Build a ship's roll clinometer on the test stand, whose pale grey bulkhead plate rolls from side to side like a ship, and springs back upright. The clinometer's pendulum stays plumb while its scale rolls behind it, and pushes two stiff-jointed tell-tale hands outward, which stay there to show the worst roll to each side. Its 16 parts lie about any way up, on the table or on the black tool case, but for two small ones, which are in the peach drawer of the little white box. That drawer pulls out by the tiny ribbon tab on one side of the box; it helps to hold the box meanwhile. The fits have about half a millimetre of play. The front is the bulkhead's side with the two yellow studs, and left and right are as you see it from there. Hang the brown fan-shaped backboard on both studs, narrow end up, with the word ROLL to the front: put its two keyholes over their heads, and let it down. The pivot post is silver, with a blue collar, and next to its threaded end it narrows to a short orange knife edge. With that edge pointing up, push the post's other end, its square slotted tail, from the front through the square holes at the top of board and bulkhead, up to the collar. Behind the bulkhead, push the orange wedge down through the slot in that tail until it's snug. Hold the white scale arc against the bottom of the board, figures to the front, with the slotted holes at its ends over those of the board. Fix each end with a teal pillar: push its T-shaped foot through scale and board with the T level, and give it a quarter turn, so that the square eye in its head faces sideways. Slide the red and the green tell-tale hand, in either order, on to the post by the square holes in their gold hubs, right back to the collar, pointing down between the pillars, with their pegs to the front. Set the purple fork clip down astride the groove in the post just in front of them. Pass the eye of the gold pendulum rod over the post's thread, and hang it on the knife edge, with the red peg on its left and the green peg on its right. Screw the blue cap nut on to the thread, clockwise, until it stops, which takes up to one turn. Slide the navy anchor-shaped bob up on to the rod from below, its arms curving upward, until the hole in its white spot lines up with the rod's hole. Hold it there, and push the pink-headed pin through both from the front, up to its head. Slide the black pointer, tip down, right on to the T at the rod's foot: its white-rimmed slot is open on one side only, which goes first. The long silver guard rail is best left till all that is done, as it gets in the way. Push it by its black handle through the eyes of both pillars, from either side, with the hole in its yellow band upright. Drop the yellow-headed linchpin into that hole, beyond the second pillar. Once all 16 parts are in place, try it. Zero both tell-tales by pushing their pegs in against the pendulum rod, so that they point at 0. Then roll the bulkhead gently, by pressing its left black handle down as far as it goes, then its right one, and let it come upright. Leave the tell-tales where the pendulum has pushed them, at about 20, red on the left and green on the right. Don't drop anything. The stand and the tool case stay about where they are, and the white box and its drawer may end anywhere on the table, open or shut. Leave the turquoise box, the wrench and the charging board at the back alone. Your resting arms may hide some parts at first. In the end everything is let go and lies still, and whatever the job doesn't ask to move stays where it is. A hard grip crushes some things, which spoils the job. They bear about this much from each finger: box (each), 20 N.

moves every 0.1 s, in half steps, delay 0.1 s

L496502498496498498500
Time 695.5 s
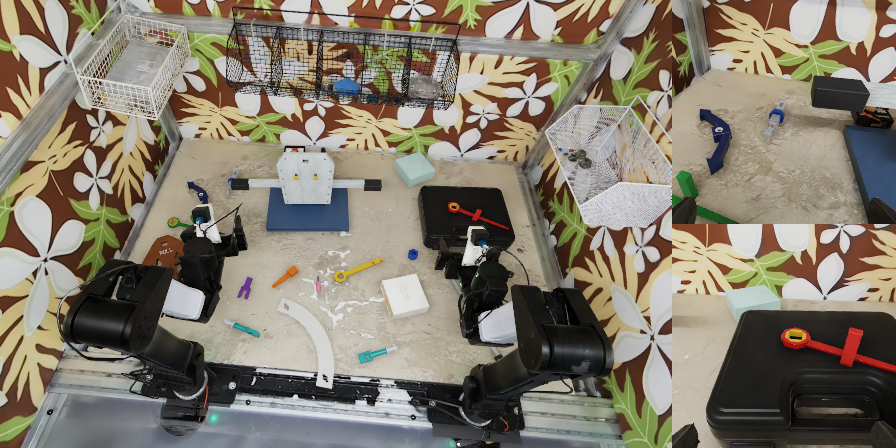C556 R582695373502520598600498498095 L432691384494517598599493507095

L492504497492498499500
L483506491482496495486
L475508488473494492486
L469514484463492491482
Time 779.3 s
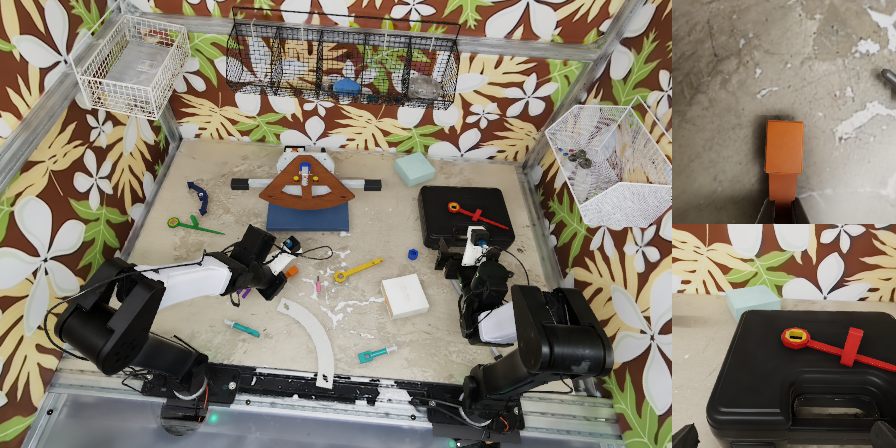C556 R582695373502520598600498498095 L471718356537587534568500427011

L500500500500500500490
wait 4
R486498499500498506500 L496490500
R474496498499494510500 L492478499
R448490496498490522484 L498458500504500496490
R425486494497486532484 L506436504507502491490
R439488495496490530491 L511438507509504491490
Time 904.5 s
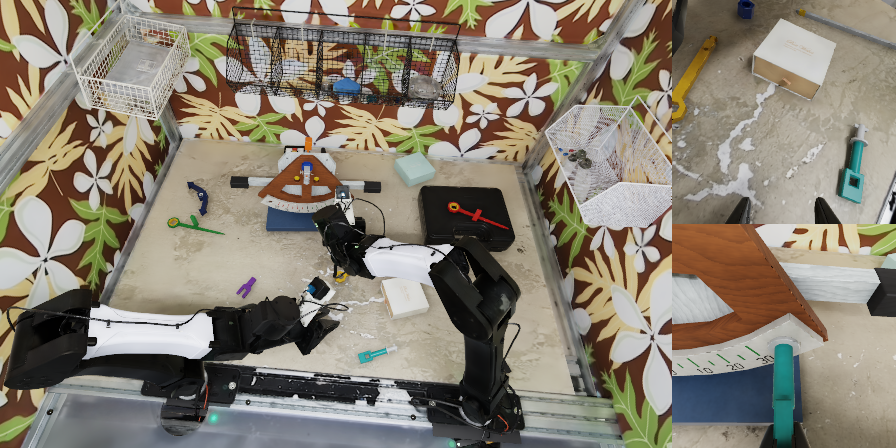C556 R509695390502551586600495501009 L504698321576554537553481418037

R505490510501500510492 L529526458515526513500
R505490510501500510492 L529522460515524511500
R505490510501500510492 L529514464515522509500
R505490510501500510492 L531510463513522507500
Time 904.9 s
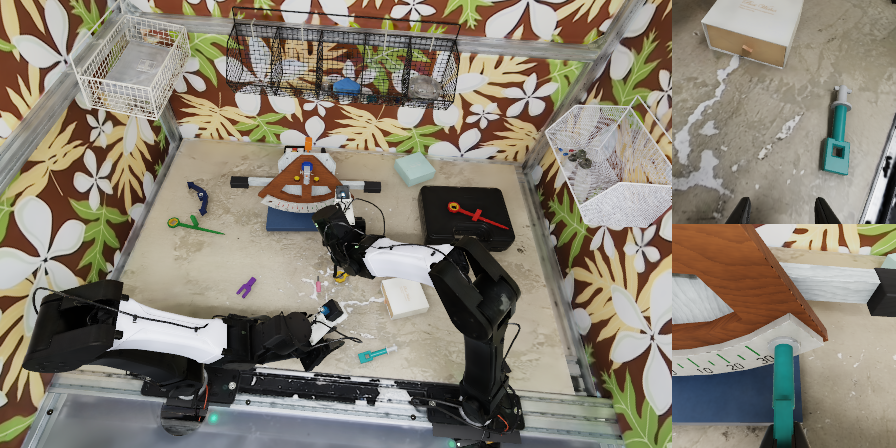C556 R509695390502551586600495501009 L507706313574560528542490410037

R505490510501500510492 L532502471512518505500
R505490510501500510492 L529488484510512499500
R505490510501500510492 L529486486510510497500
R505490510501500510492 L525488488508510497500
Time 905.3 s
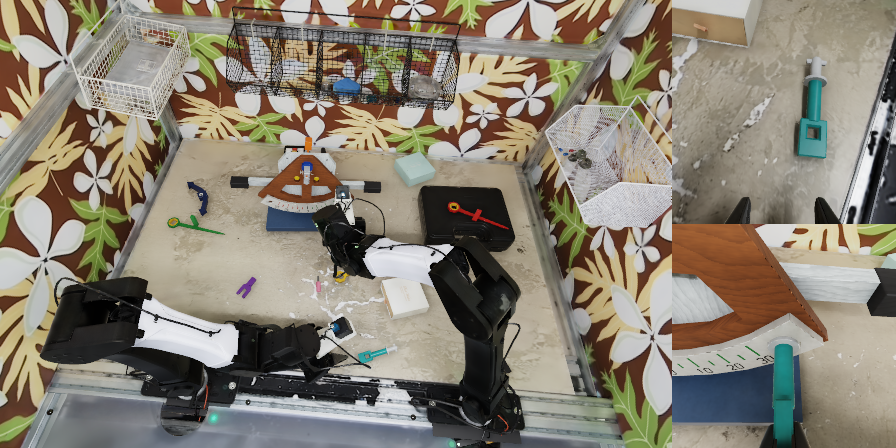C556 R509695390502551586600495501009 L509709309574563524535495407037

R505490510501500510492 L523490486508510499500
R505490510501500510492 L523490488506510500500
R505490510501500510492 L525488486506510498500
R505490510501500510492 L523490486506510498500
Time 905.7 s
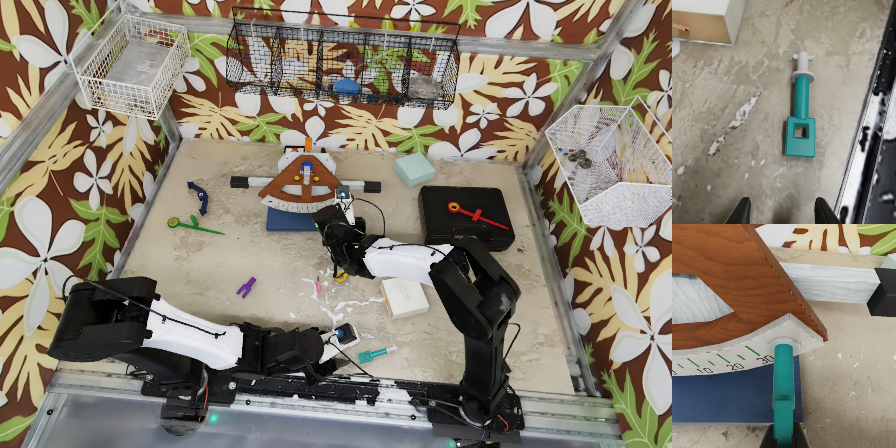C556 R509695390502551586600495501009 L510711307573565523532498405037

R505490510501500510492 L523492484506510500500
R505490510501500510492 L521488488504508498500
R505490510501500510492 L520484494504504496500
R505490510501500510492 L516484497504502496500
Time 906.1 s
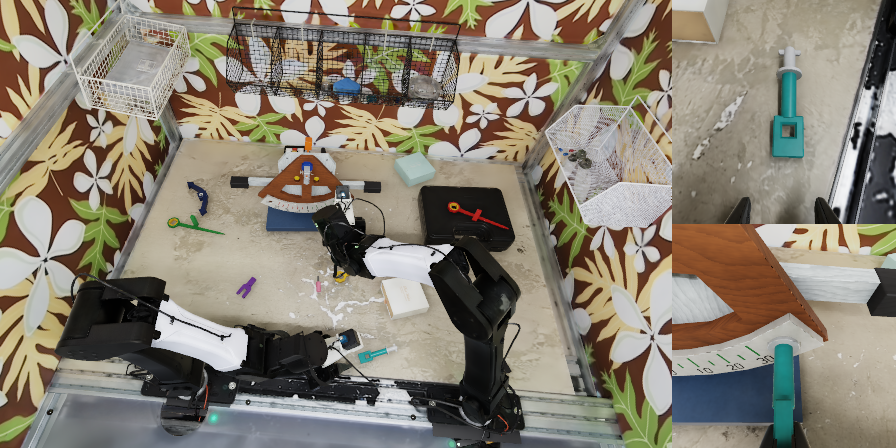C556 R509695390502551586600495501009 L511712306573565521529499404037

R505490510501500510492 L514484497504502496500
R505490510501500510492 L514484499504502496500
R505490510501500510492 L514484501
R505490510501500510492 L512486501
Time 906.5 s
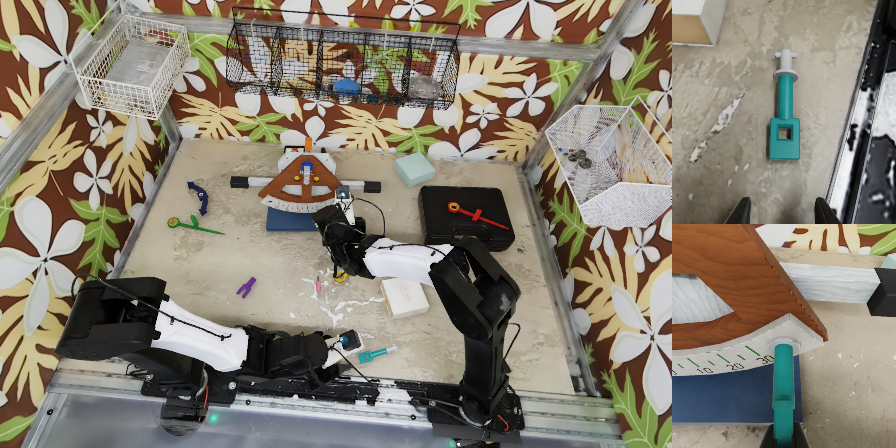C556 R509695390502551586600495501009 L512711305573565521528499404037

R505490510501500510492 L508490499
R505490510501500510492 L504496500
R505490510501500510492
R505490510501500510492
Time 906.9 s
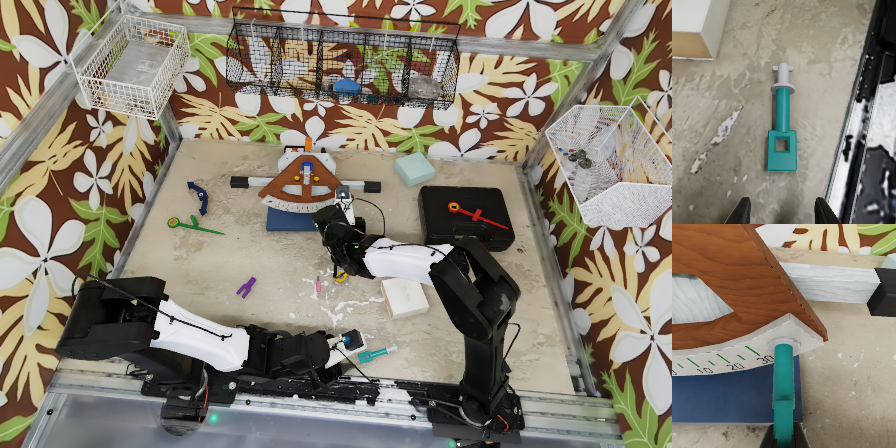C556 R509695390502551586600495501009 L513710305574564521528500404037

R505490510501500510492
R505490510501500510492
R505490510501500510492 L506508505
R505490510501500510492 L515514509
R505490510501500510492 L525520512
R505490510501500510492 L531518512
R505490510501500510492 L533514511498500494500
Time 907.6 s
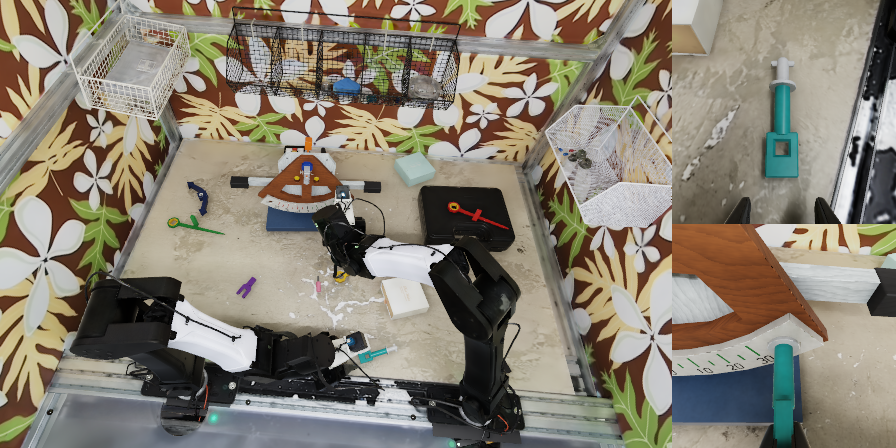C556 R509695390502551586600495501009 L515714306572565522528502404037

R505490510501500510492 L525504508497500492500
R505490510501500510492 L522502504497502492500
R505490510501500510492 L520500504498502494500
R505490510501500510492 L520506504
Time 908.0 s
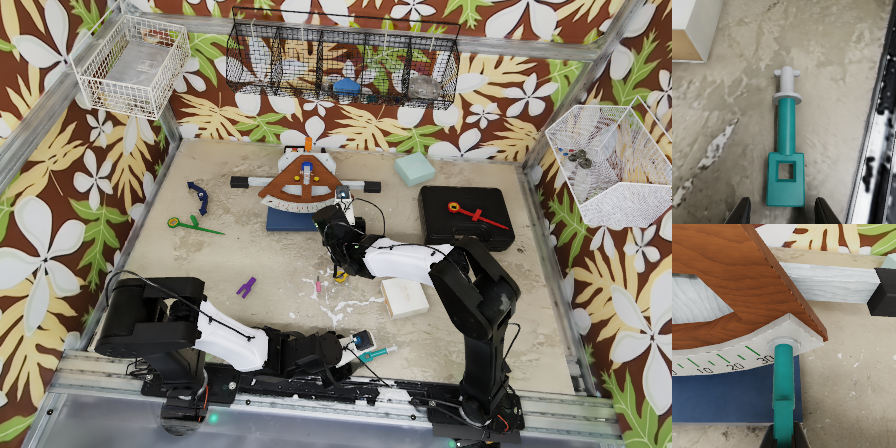C556 R509695390502551586600495501009 L519715307573564523528502404037

R505490510501500510492 L516508505
R505490510501500510492 L510506503
R505490510501500510492 L510506503
R505488510501500510492 L512506503
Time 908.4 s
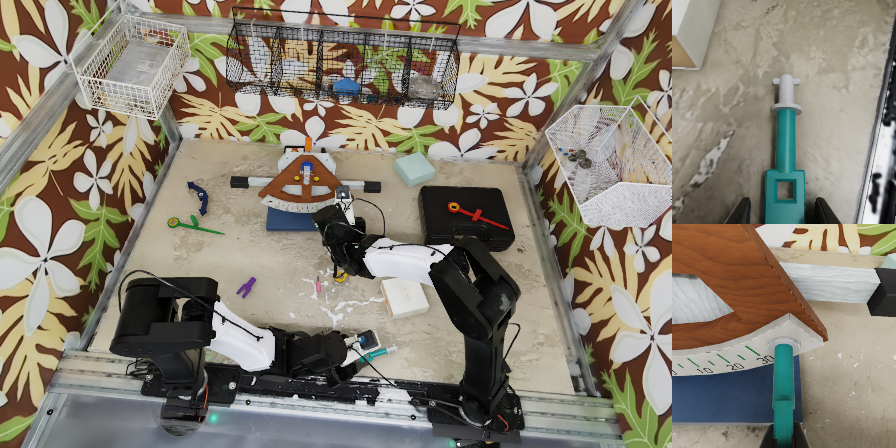C556 R509695390502551586600495501009 L521717308574564523528502404037

R505490510501500510492 L510506503
R505490510501500510492 L506504502
R505490510501500510492
R505490510501500510492
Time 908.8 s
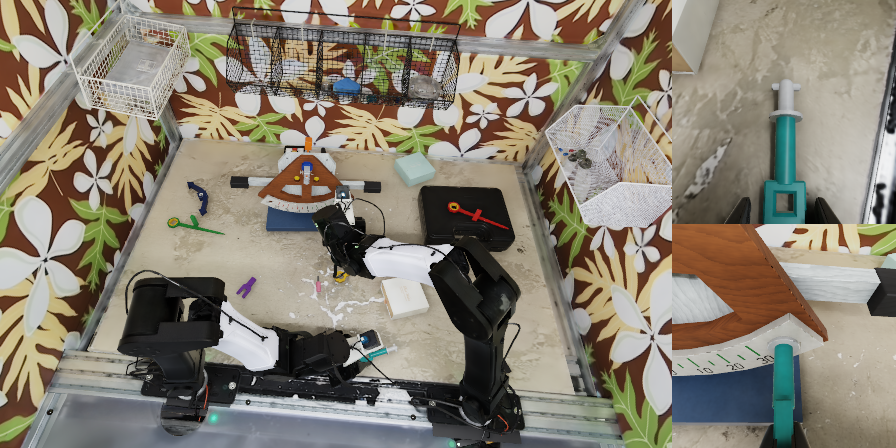C556 R509695390502551586600495501009 L522717308574563523528502404037

R505490510501500510492
R505490510501500510492
R505490510501500510492
R505490510501500510492
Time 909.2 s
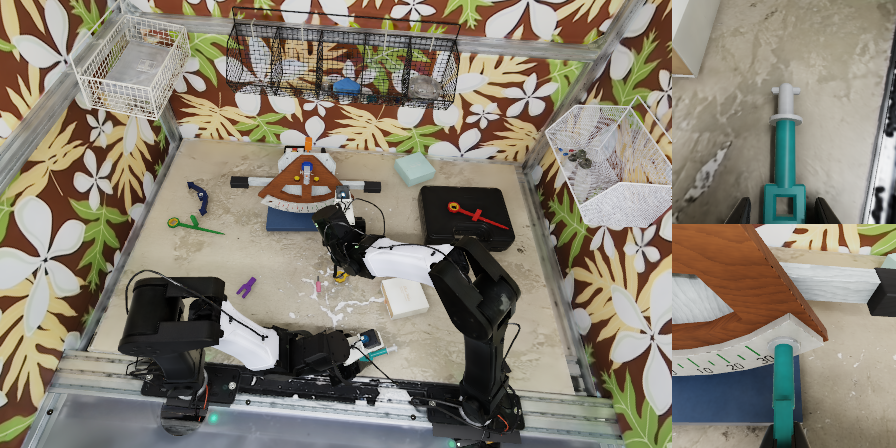C556 R509695390502551586600495501009 L522717308574563522528501404037

R505490510501500510492
R505490510501500510492
R505490510501500510492
R505490510501500510492 L496502500
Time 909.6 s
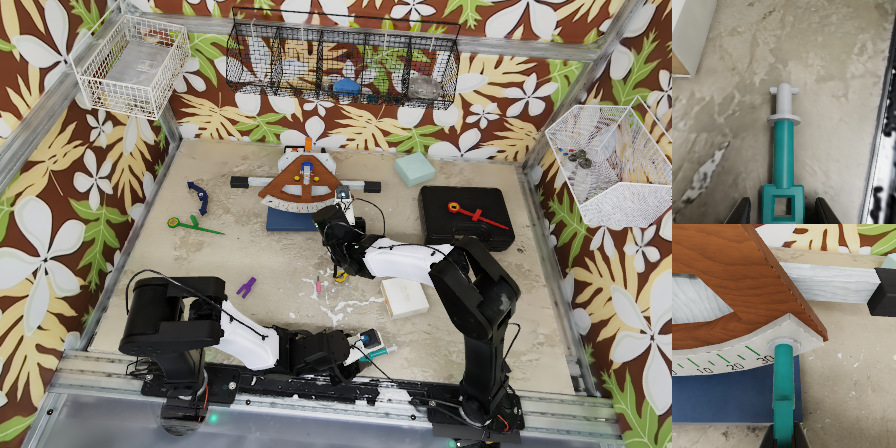C556 R509695390502551586600495501009 L523717308575563521527500404037

R505490510501500510492
R505490510501500510492 L496502500500500500463
R505490510501500510492 L496502500500500500463
R505488510501500510492 L496502500500500500480
R505490510501500510492 L496502500500500500480
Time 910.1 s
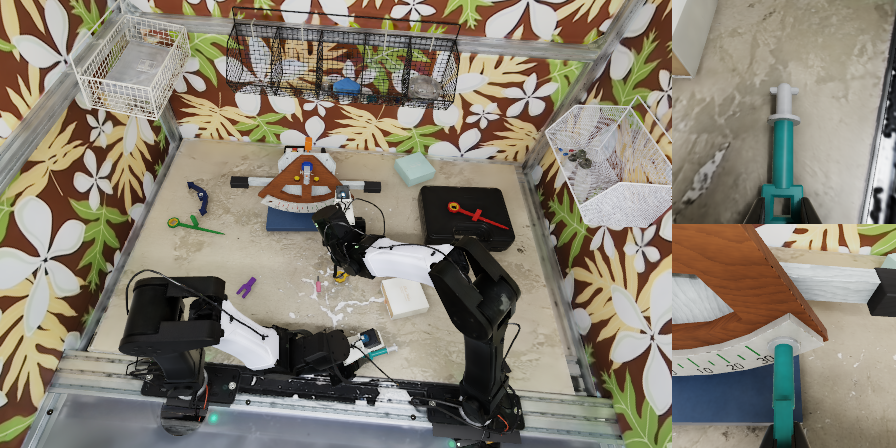C556 R509695390502551586600495501009 L523717308575563521527500404021

R505490508501500510492 L496504500500500500480
R505490510501500510492 L496504500
R505490510501500510492
R505490510501500510492
R505490510501500510492
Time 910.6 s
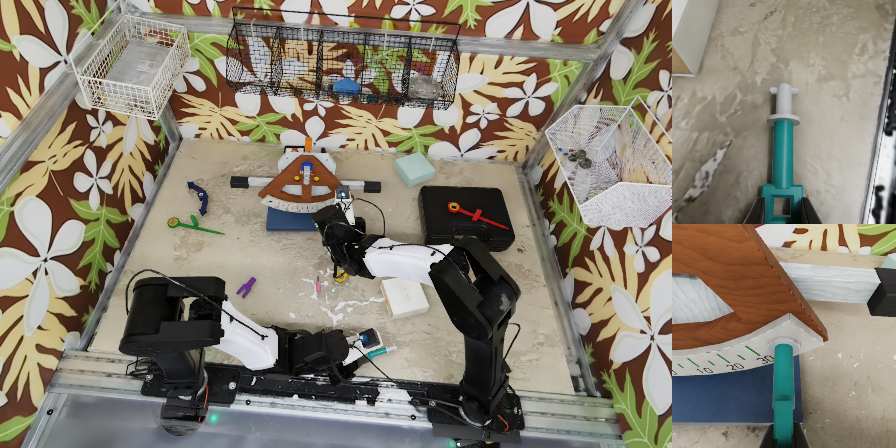C556 R509695390502551586600495501009 L522717308575563521527500404021

R505490510501500510492
R505490510501500510492
R505488510501500510492
R505490510501500510492
R505490510501500510492
R505490510501500510492
R505490510501500510492
R505488510501500510492
R505488510501500510492
R505490510501500510492 L496494496
R505490510501500510492 L493484493
R505490510501500510492 L480468500500496502490
R505488510501500510492 L467452509500492502490
R505490510501500510492 L450448530498480500490
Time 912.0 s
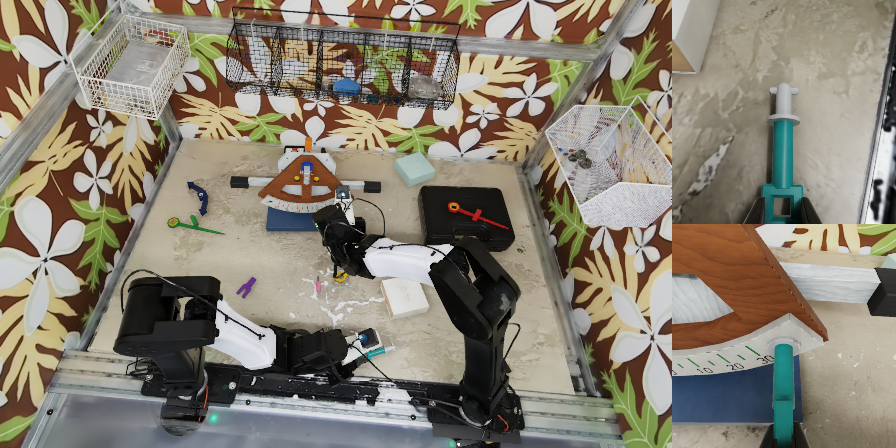C556 R509695390502551586600495501009 L520714308575563521527500404021

R505490510501500510492 L440460547498468502490
R505490510501500510492 L427482564496458506490
R505490508501500510492 L423492570495454506490
R505490510501500510492 L433494562496458506490
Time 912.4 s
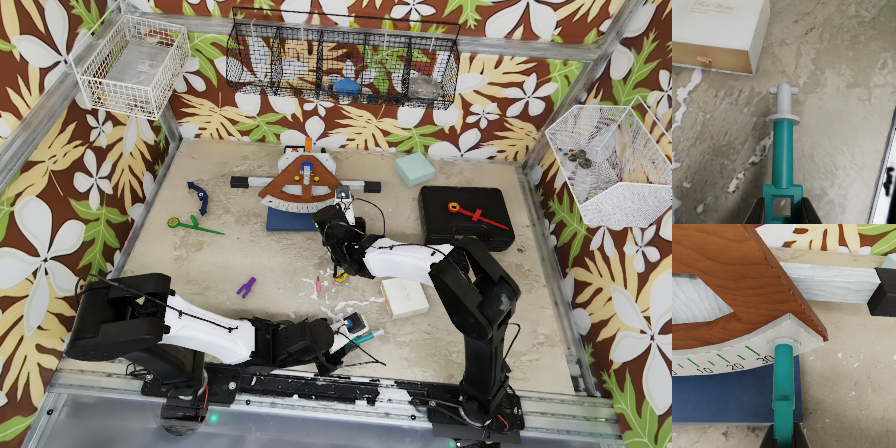C556 R509695390502551586600495501009 L512709316571563531541499409021

R505490510501500510492 L435490561496458504490
R505490510501500510492 L435486563496456502490
R505490510501500510492 L437486559496460502490
R505488510501500510492 L435486561498458502490
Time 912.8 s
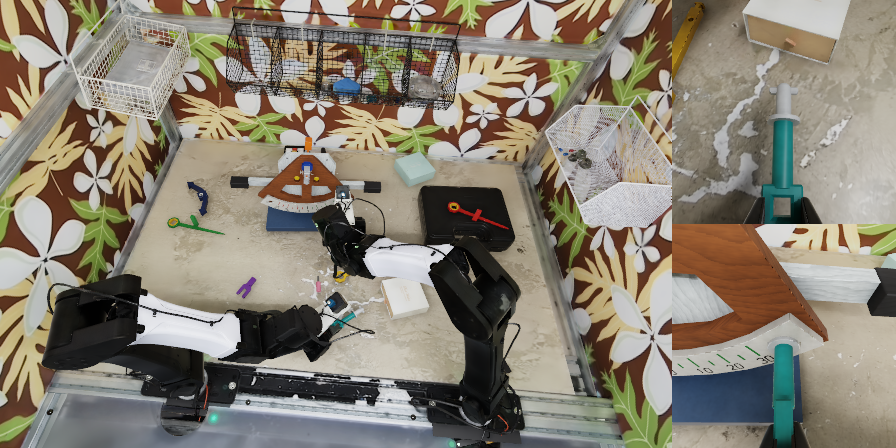C556 R509695390502551586600495501009 L503707325563564543558498419021

R505490510501500510492 L431488562496456502490
R505488510501500510492 L434490555498460502490
R505490510501500510492 L432488558498458502490
R505490510501500510492 L431488560498458502490
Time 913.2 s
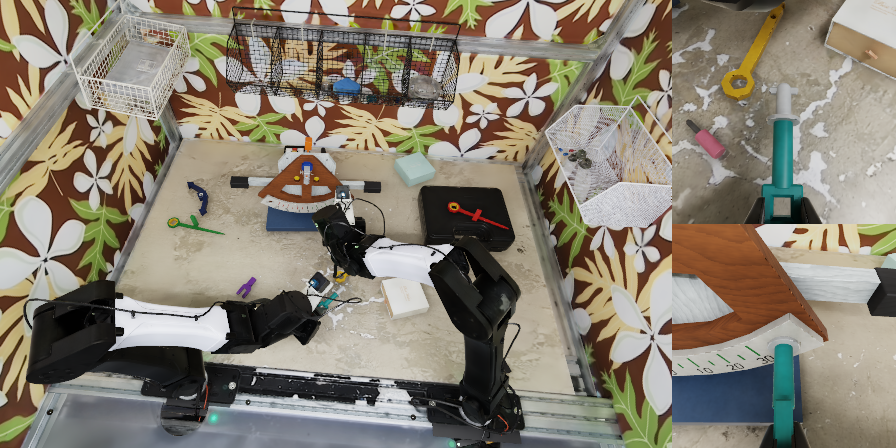C556 R509695390502551586600495501009 L494706334554565553572497431021

R505490510501500510492 L440488551498464502490
R505488510501500510492 L440484551498462502490
R505490510501500510492 L440480555498462502490
R505490510501500510492 L444476557500462500490
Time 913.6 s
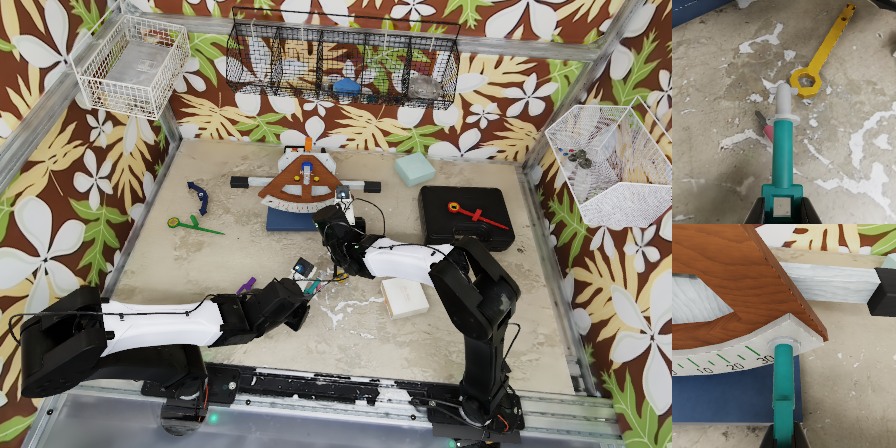C556 R509695390502551586600495501009 L485706342541568560584498445021

R505490510501500510492 L447466564502460498490
R505490510501500510492 L453458570502460496490
R505488510501500510492 L454456572502462496490
R505490510501500510492 L456458574502462496490
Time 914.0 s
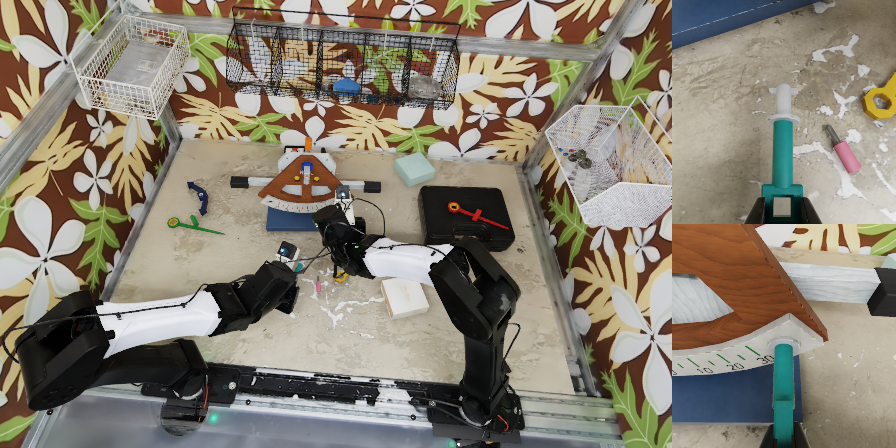C556 R509695390502551586600495501009 L476704353529569567593497463021

R505490508501500510492 L454466572500462498490
R505488510501500510492 L456468572500464498490
R505490510501500510492 L456464574500462496490
R505490510501500510492 L460464571502464496490
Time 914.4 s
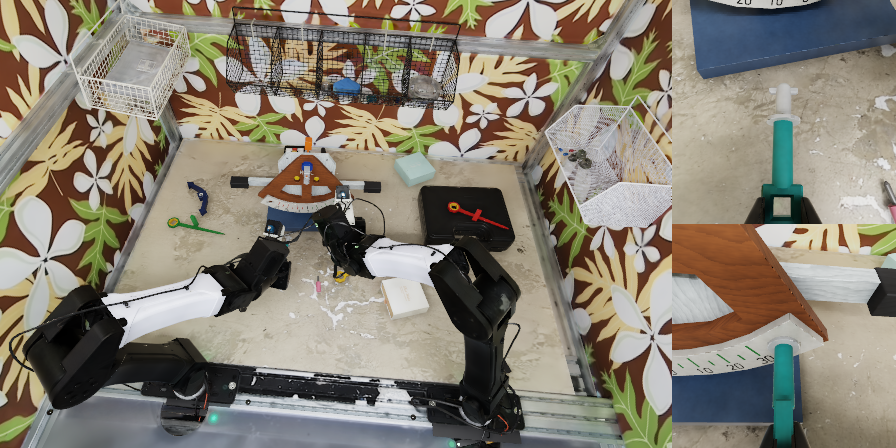C556 R509695390502551586600495501009 L468702364516570570598497481021

R505490508501500510492 L463464565502468496490
R505490510501500510492 L474470548502476498490
R505490510501500510492 L477472540502480498490
R505490510501500510492 L483474537502482498490
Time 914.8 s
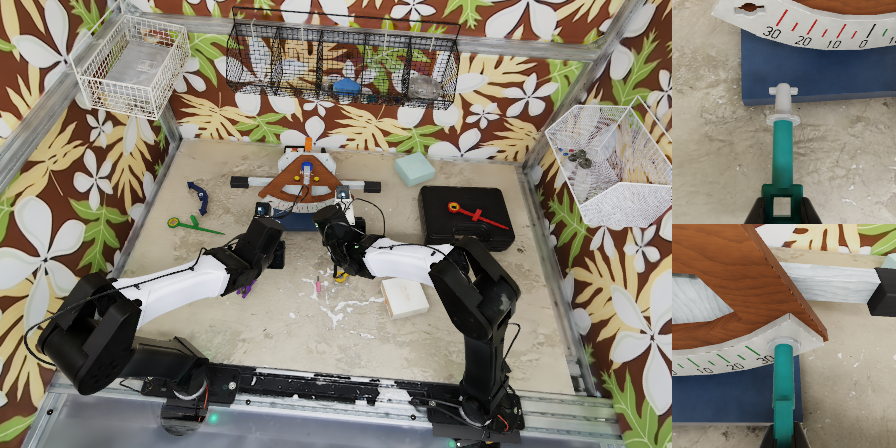C556 R509695390502551586600495501009 L464700372508571570600496493021

R505490510501500510492 L483474536502484498490
R505488510501500510492 L487476533502486498490
R505488510501500510492 L490476523504490498490
R505488510501500510492 L496478520504492498490
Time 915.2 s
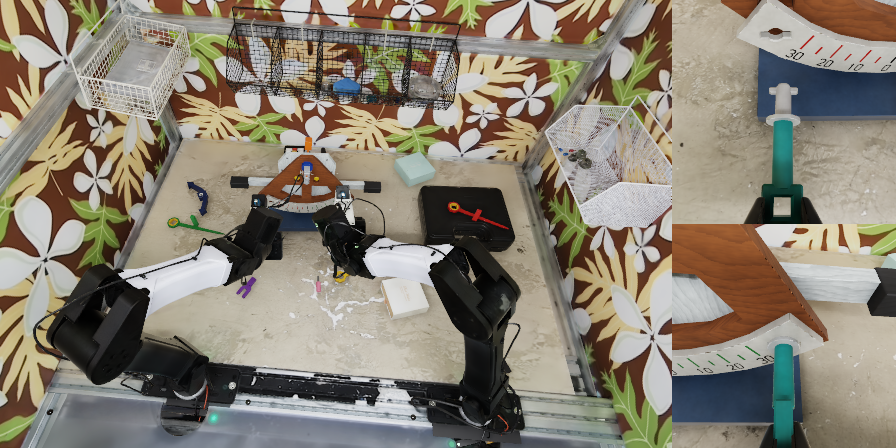C556 R509695390502551586600495501009 L461699377504571570600496499021

R505490510501500510492 L498478520504494498490
R505490510501500510492 L500478526504494500490
R505488510501500510492 L500476526504496498490
R505490510501500510492 L502474524506496498490
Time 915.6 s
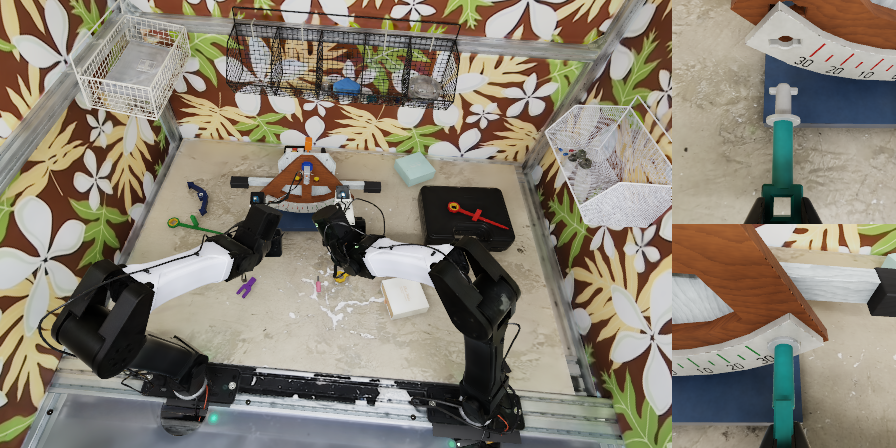C556 R509695390502551586600495501009 L461699379502572570600496501021

R505488510501500510492 L502474522506498498490
R505488510501500510492 L506474520506498498490
R505488510501500510492 L505474518506500498490
R505490508501500510492 L507474515506500498490
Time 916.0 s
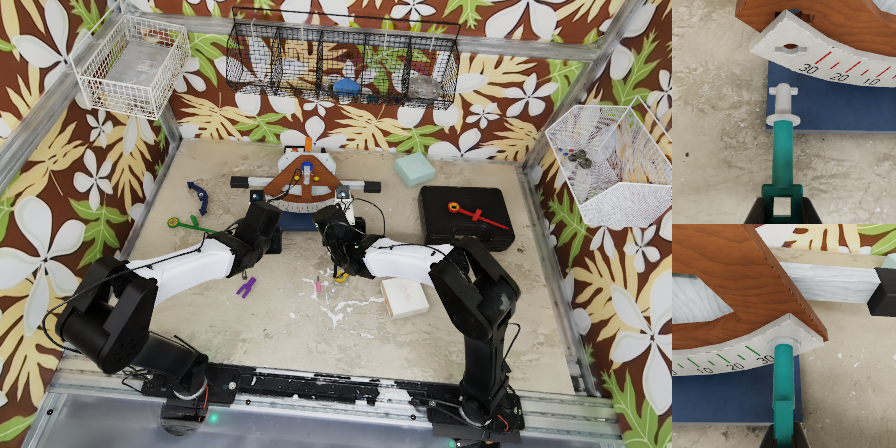C556 R509695390502551586600495501009 L460700380502572570600496501021

R505488510501500510492 L505474514506500498490
R505488510501500510492 L507474513506498498490
R505490510501500510492 L505474514508498497490
R505490510501500510492 L505478512506498500490
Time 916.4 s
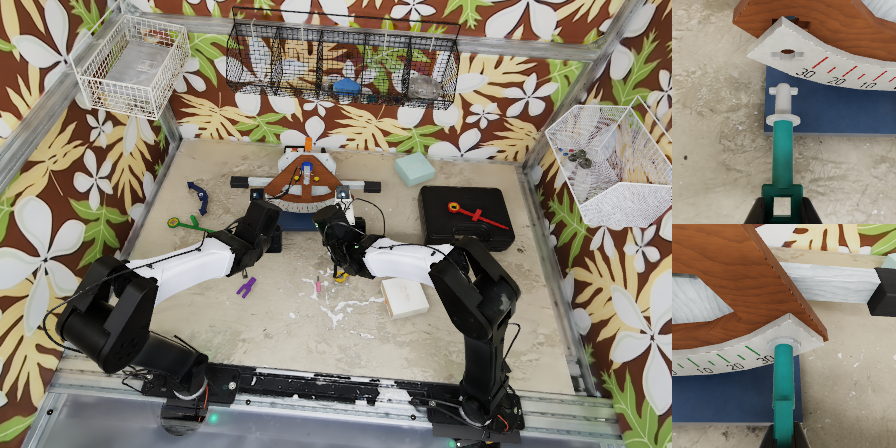C556 R509695390502551586600495501009 L461698381503571571600495501021

R505488510501500510492 L500488504
R505490508501500510492 L498492502
R505488510501500510492 L496496500
R505488510501500510492 L496498498
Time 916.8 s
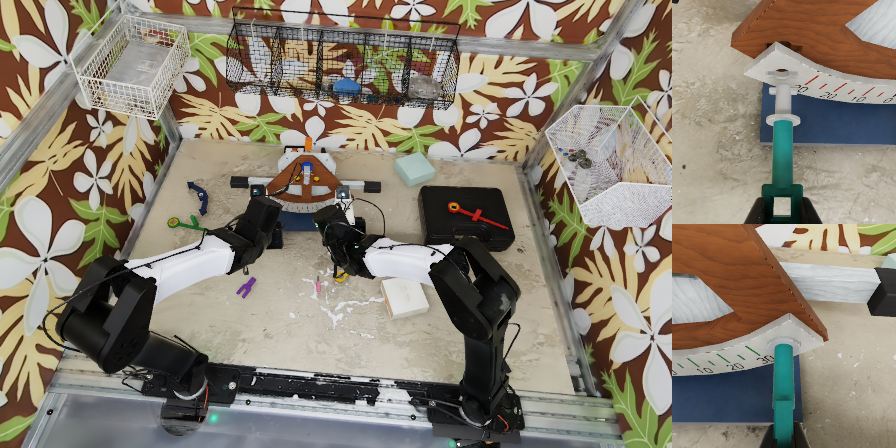C556 R509695390502551586600495501009 L461696382503570572600495501021

R505488510501500510492
R505488510501500510492
R505488510501500510492
R505490510501500510492
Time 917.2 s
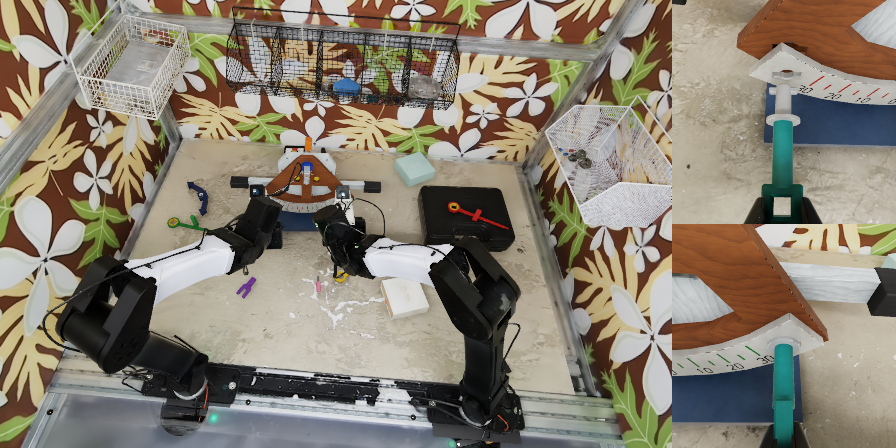C556 R509695390502551586600495501009 L460697382501570572600496502021

R505490510501500510492
R505488510501500510492
R505490508501500510492 L500498502
R505490510501500510492 L502498504
R505488510501500510492 L502498506
R505488510501500510492 L505500508
R505490510501500510492 L503502508
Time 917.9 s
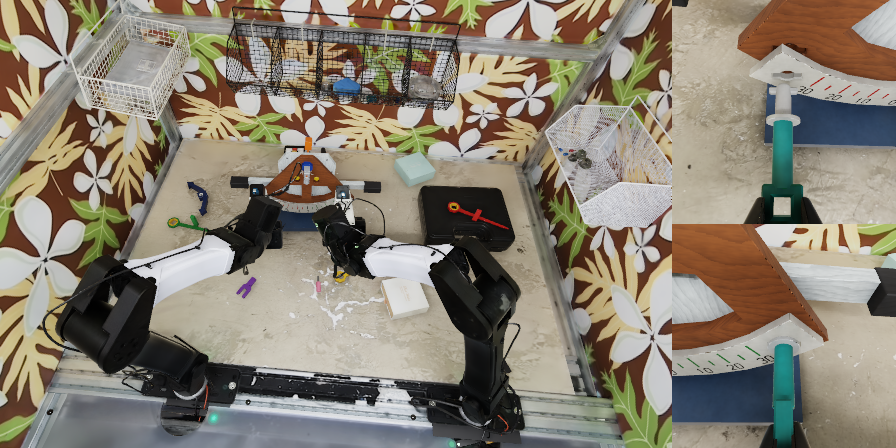C556 R509695390502551586600495501009 L461696382502570572600496502021

R505490510501500510492 L505506508
R505488510501500510492 L504508506
R505488510501500510492 L504508504
R505488510501500510492 L504508504
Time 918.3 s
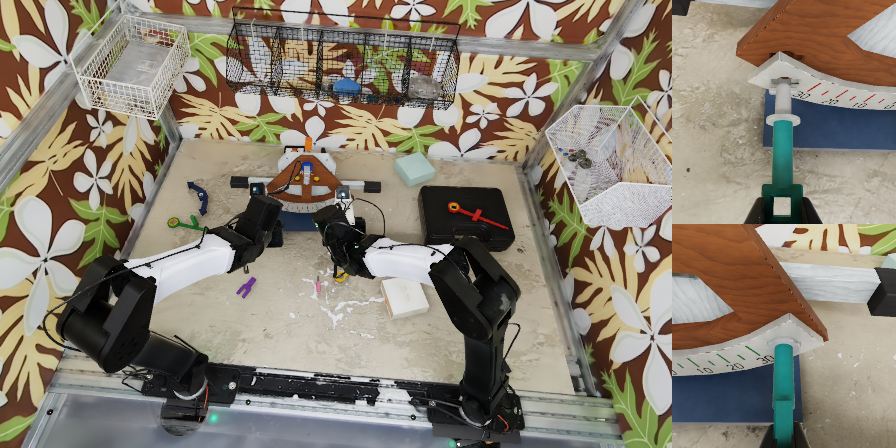C556 R509695390502551586600495501009 L461696382502569572600495502021

R505490510501500510492 L502508504
R505490510501500510492 L502508504
R505488510501500510492 L502504504
R505488510501500510492 L502500504
R505488508501500510492 L502498502
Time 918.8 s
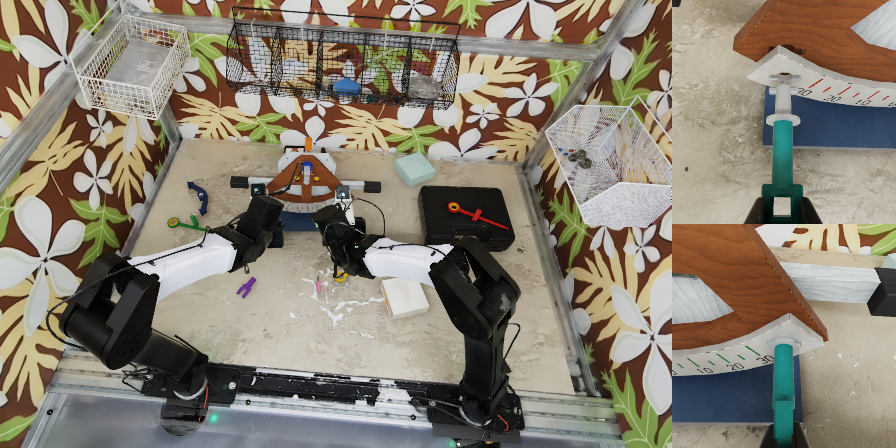C556 R509695390502552586600495501009 L461697383501570571600496502021

R505488510501500510492
R505490510501500510492
R505488510501500510492
R505488510501500510492
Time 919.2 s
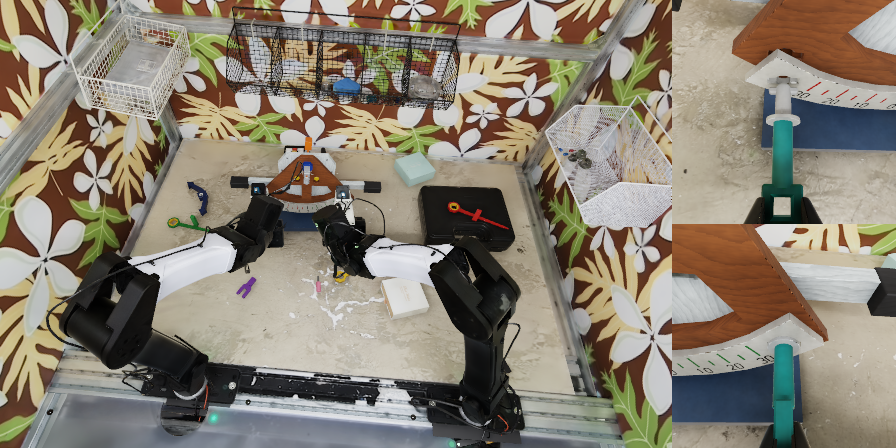C556 R509695390502552586600495501009 L461697383502570572600495502021

R505490510501500510492
R505488510501500510492 L500500500
R505488510501500510492 L500500502
R505490510501500510492 L500500504
R505488510501500510492 L500500504
R505488510501500510492 L500500504
R505488508501500510492 L500500506
R505488510501500510492 L500502504
R505490508501500510492
